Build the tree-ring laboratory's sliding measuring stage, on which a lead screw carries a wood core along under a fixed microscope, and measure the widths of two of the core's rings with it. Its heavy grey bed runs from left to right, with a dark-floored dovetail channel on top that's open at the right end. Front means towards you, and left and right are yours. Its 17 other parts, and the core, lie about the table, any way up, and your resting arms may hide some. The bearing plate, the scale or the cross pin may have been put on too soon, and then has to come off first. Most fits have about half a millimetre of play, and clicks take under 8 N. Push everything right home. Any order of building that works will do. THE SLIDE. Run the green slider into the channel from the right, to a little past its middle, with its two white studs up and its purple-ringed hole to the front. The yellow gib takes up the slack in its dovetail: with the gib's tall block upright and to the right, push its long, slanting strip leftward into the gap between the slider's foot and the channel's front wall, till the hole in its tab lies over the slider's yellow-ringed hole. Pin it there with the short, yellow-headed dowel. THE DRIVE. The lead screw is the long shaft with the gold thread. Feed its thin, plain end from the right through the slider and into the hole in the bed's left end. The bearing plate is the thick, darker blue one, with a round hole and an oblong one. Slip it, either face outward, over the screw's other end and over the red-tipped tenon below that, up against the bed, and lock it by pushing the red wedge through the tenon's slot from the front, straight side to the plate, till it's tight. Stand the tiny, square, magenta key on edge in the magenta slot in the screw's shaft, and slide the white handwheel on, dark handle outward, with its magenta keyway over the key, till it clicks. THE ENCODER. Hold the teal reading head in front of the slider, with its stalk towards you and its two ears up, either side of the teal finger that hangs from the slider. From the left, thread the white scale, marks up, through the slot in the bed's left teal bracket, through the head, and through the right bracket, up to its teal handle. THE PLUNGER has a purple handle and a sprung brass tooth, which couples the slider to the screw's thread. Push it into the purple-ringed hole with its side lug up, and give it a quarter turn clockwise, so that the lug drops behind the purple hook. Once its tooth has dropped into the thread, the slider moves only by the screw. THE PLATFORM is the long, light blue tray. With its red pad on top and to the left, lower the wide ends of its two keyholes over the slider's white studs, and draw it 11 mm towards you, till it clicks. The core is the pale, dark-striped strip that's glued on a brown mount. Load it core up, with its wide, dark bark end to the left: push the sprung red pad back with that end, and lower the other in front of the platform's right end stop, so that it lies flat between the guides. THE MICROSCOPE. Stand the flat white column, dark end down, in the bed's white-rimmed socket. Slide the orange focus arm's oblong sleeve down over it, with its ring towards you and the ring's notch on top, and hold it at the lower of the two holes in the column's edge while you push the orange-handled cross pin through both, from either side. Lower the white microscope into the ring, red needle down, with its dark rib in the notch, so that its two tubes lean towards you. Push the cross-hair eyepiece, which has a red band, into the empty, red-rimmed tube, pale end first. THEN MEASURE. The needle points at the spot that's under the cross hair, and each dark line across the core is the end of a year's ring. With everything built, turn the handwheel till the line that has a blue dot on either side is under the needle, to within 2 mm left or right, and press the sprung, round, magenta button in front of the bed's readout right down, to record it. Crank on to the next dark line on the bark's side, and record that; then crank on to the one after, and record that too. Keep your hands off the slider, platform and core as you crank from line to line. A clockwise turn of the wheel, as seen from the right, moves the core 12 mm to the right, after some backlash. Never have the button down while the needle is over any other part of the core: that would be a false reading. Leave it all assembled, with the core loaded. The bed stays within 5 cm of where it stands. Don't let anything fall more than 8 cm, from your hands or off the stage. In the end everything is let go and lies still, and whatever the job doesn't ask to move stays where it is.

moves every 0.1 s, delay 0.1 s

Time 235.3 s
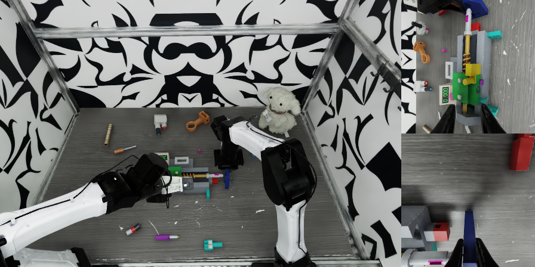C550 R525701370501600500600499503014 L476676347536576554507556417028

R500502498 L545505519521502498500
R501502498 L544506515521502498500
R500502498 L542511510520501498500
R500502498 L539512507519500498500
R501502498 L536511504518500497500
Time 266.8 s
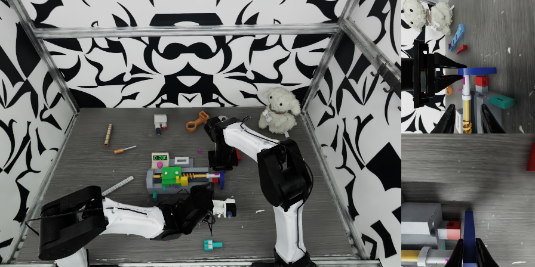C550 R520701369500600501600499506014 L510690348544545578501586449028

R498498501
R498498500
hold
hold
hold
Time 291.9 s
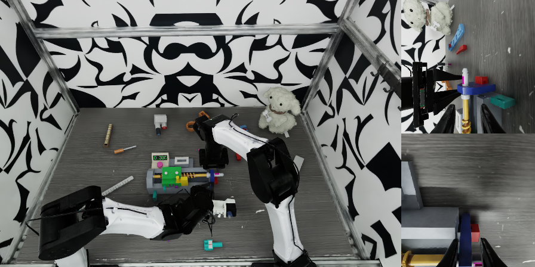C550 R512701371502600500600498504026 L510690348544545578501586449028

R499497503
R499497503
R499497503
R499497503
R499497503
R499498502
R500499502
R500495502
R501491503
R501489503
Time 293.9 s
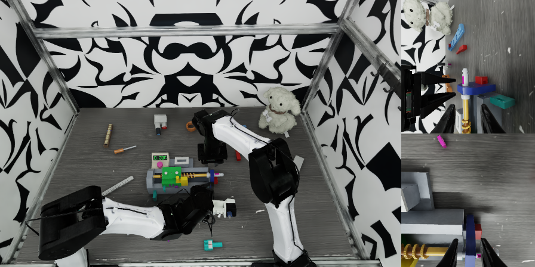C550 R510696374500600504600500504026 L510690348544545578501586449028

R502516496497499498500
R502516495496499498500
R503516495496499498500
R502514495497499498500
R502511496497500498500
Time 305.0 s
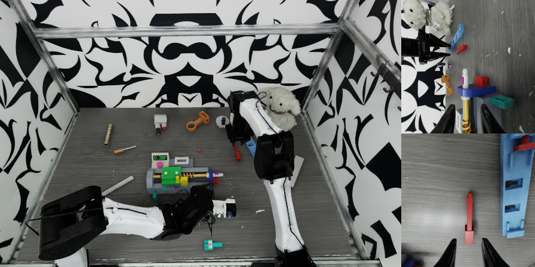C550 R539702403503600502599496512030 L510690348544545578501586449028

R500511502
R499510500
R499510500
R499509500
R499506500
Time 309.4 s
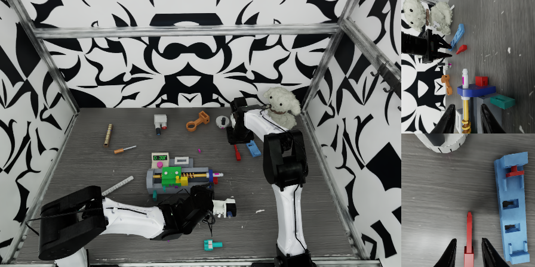C550 R538705408498596527599499512030 L510690348544545578501586449028

R499522504
R499523503
R500525503
R500524502
R500522501
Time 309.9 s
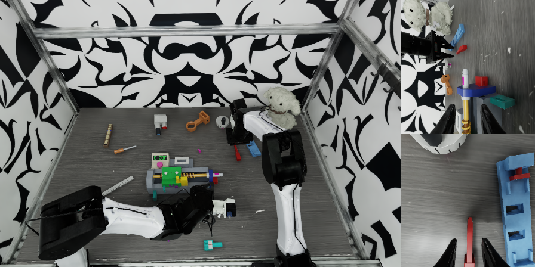C550 R538708410498596528599499512030 L510690348544545578501586449028

R501518500
R501516500
R501516500
R501516499
R501515499
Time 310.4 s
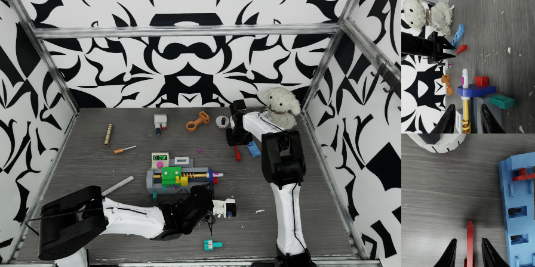C550 R538710410498596527599499512030 L510690348544545578501586449028

R501510499
R500504500
hold
R500498501
hold
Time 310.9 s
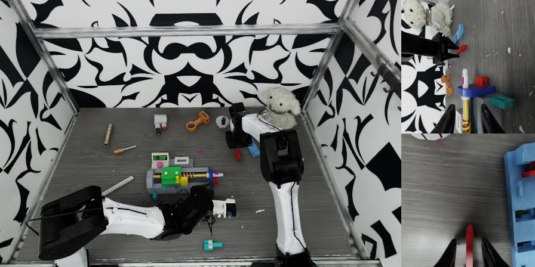C550 R538713410499597526599498512030 L510690348544545578501586449028

hold
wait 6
R499499500500500500471
R499499500500500500471
R499499500500500500489
R500499500500500500494
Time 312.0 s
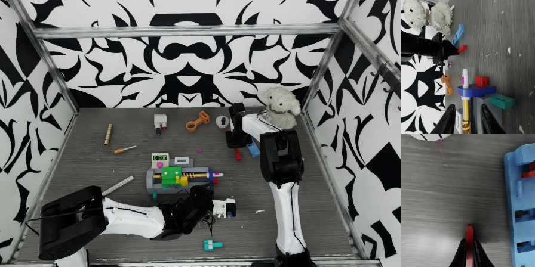C550 R538713410499597526599498512007 L510690348544545578501586449028

R499499500500500500494
R499499500500500500494
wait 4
R501486499 L501499503495498494511
R503474499501501501494 L502498505489495489511
R505465492504504506494 L504497505485494484507
R506456487507506512494 L505494507482493481500
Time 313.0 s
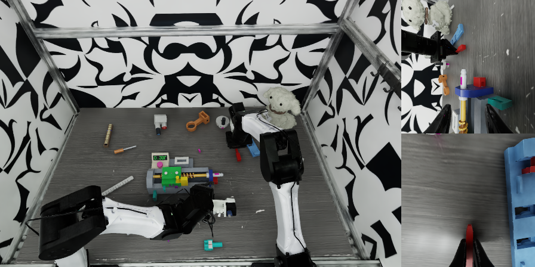C550 R539713408499597524599498512007 L510690348545547576505584445038

R507452478511508518494 L506492506481492479500
R507452476514510522494 L506491504481492479500
R505465488513508518494 L505490502486494484500
R501472488513507519494 L505488502486494484500
R498476485514507521494 L505487503485494483500
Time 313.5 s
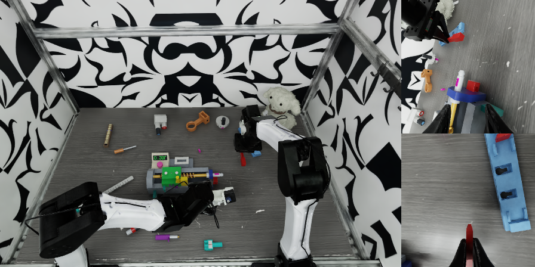C550 R542701396487594531599513504007 L511691350547552571527568432039

R498481483511505518494 L504486504487495485500
R498476490513506521494 L504485504486494484500
R494474499517506523494 L504485503484493483500
R492478494517505526494 L504485503482491482500
R490478492517505528494 L504484503481490481500
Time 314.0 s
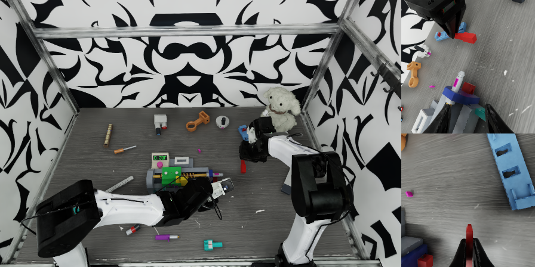C550 R542699386470587540594533498007 L512690351550556566543550425039

R488473494519503529494 L503483502480490481500
R487470492520502529494 L502484502479490481500
R487467487520500529494 L502484501479490481500
R487465482521499529494 L502483501479489482500
R487463477520497528494 L502484500480490483500
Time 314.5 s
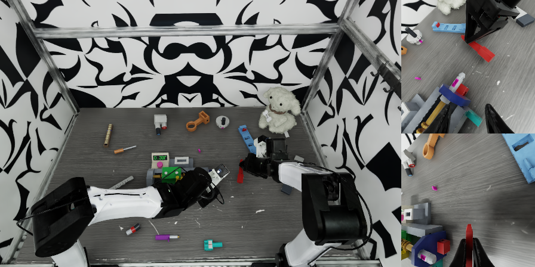C550 R540698375449569552580560497007 L512688352553560560561522424039

R487463472520495527494 L501483500480490483500
R489464480518495522494 L500485500484492486500
R492468492515495515494 L500484500484492487500
R495472503513496509494 L501483500482491486500
R497477506511497505494 L504482499480490485500
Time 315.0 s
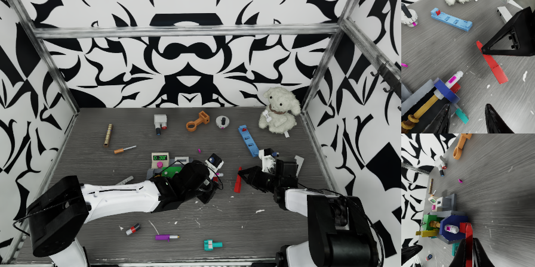C550 R537693365434548558562578506007 L512686352556564553572496430039

R499482504508498503494 L505482499479488484500
R500486503507499502494 L516488494480489485500
R500487502506499502494 L522494491481490487500
R500489502505499502494 L525499490483492489500
R500493501503500501494 L524509489485494493500
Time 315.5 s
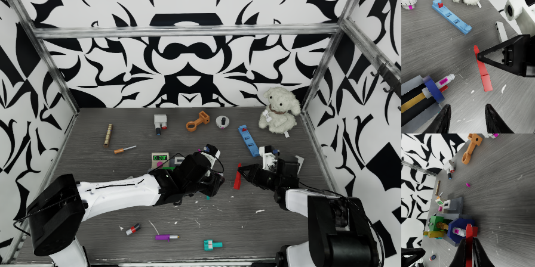C550 R536690366432543559560579511007 L515682352560564548577471444039

R500497500 L520514489487495496500
L516512491489496497500
L514507494491497497500
L513505495493497498500
R500502500 L512505495494498498500
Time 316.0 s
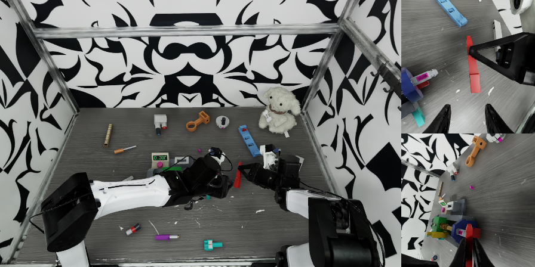C550 R536687366431540560559580514007 L523684349562566544578456455039

R500502499 L512507494494498499500
L511508494494498499500
L510506496495499499500
L507505497497500500500
L505504497
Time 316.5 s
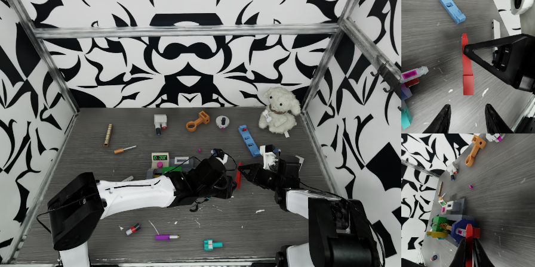C550 R536688366431540560559580514007 L526685348562566542578452461039

L504503498
L504503498
L504503498
L503503498
L502504497
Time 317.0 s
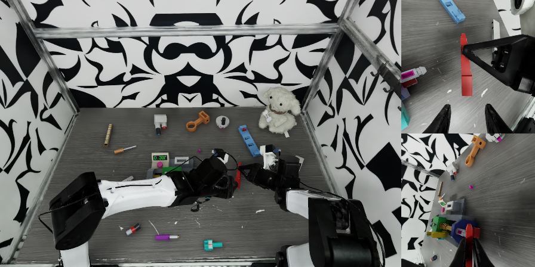C550 R536688366431540560559580514007 L527685347562566542578451461039

L500502498
L500501500
hold
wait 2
L505507506499500499500
L508512511
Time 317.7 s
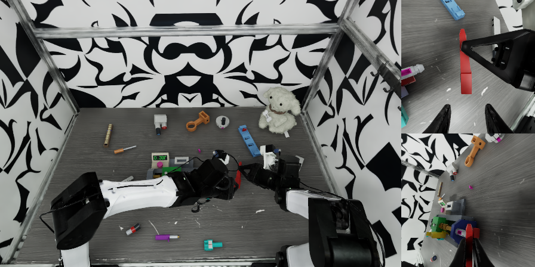C550 R536688366432541561559580513007 L527686347562567541578452461039

L510515512498501499500
L510512512
L509506512
L509501511501500497500
L508501510501500497500
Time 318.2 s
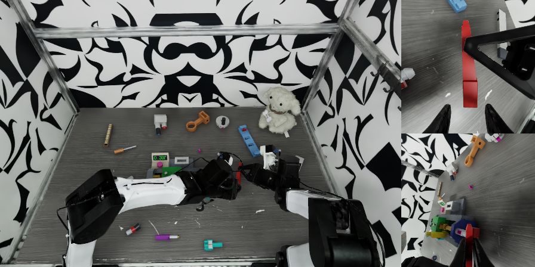C550 R536688366432541560559580513007 L531693349561570537578452461039

L505500509501500497500
L505501509
L505502509
L506502509
L505502509
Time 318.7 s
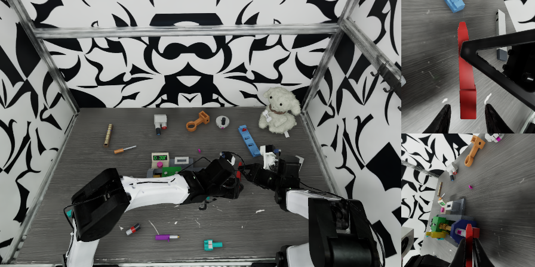C550 R536688366432541560559580513007 L533695350562569537578451461039

L503500508
L502497507
L501496506
L501496506
L500497506
L500497506
